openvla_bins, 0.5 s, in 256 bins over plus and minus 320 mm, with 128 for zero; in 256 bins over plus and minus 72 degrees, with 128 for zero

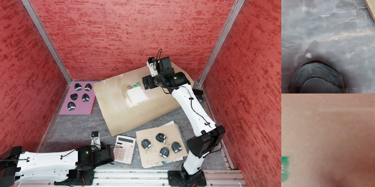R 57 -76 766, -33 -11 94, 91 -32 28, 80. L -237 316 798, -8 1 100, 99 -10 8, 90. Camera 878, 1 -64 -77

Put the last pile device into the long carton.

128 128 128 128 128 128 229 121 132 139 126 123 128 254
